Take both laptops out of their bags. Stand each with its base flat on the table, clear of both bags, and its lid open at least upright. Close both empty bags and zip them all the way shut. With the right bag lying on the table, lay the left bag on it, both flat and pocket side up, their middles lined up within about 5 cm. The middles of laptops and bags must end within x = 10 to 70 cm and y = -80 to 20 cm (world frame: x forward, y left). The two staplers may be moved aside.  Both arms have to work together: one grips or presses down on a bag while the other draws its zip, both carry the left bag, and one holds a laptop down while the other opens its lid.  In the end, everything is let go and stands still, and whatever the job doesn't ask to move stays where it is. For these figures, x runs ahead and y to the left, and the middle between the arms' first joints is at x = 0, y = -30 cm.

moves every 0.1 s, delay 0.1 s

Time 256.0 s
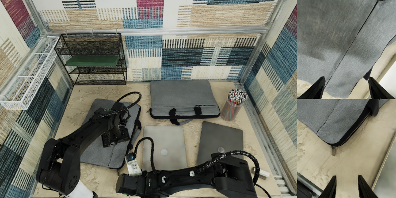C550 R480706314456578545588527540041 L457700349500600510596498527067

R506457534480505555513 L490485472511511504485
R499449530481503559519 L490487476512511504477
R497442528482502561513 L492487478513511504484
R500437528483501562519 L496490477516508505488
R503433529484500562513 L499493474518505505500
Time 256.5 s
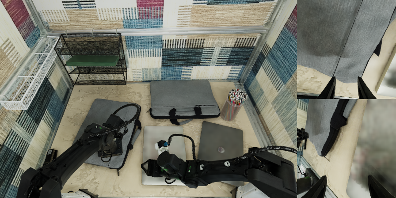C550 R496704326427558535566574514071 L455699334499599517599498513036

R494437520491498550507 L503497471520500504500
R485440511498496537500 L505499472521495503500
R479446504504495526500 L507500473523492502500
R484459505504497519500 L506501474523489502500
R488467507504499515500 L500497487519487500500
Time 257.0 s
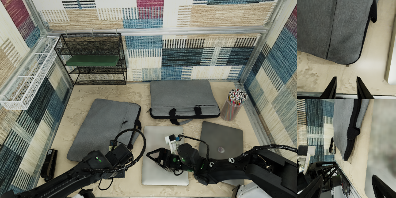C550 R497696330412536530539592504078 L460703315498594534600502501034

R489470508505500513500 L494492502515485499500
R491475507505500510500 L491488512512485498500
R492479507505500508500 L494488512509490498500
R494484506504500506500 L496489510508494499500
R496488505503500504500 L496490509507496499500
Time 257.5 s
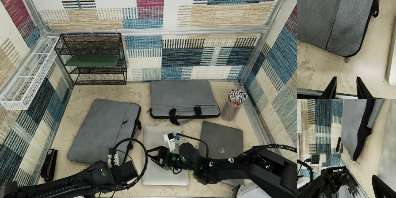C550 R494690330408527530530595507078 L460704314494591541599501512034

R499494504502501502500 L498490507506498499500
R500498502 L499492505504499499500
L500495503
L502496502
R501502501 L503497501
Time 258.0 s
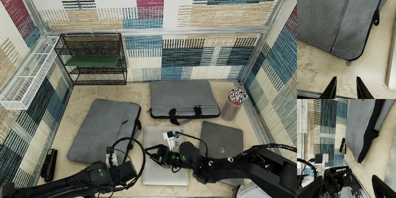C550 R494688331408524530528596508078 L458702316493589545599501514034

R501502500 L503497501
hold
hold
hold
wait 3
L503514498500502500494
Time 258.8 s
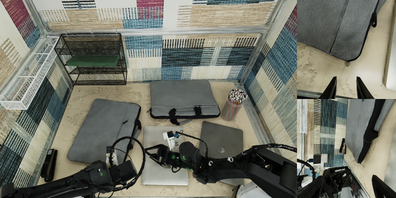C550 R494688331408524531528596508078 L459701316494589546599500514034

L506524498500504500494
L504526497500504501500
L504528498501504501500
L506525500501504500500
L505524501501504499500
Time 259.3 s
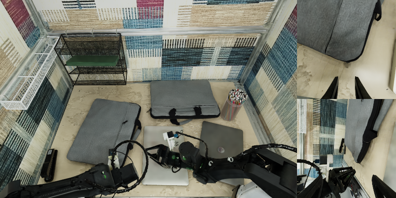C550 R494688331408525531528596508078 L460708315494589546599501512029

L503520504502503499500
L502517505
L501515505
L500514504
L499511505
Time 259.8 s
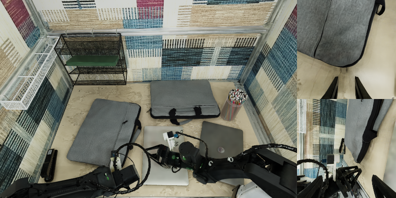C550 R494688331408525531528596508078 L461713317496588547599499510029

L498509506
L497507507
L498507503
L499507499498503501500
L499508497498503501500
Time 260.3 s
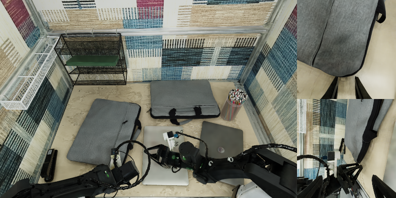C550 R494688331408525531528596508078 L461713320496587548599499510029

L499508496498502501500
L499508496
L499508496
L499507496
L499505497
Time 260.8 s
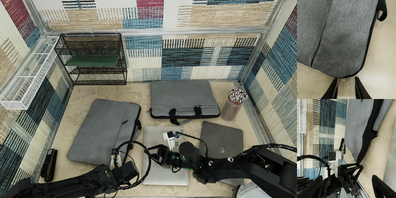C550 R494688331408525531528596508078 L460715320495588548600500509029

L500502498
hold
hold
hold
L499499502500500500492
L499499505500500500492
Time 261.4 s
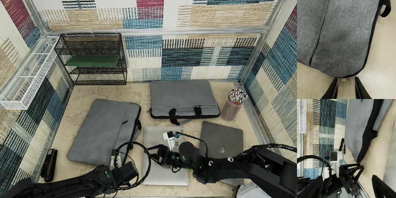C550 R494688331408525531528596508078 L460715319496588547600500509025

L500499504
L500499503
L501499502500501500479
L501499501500500500479
L500499501500500500491
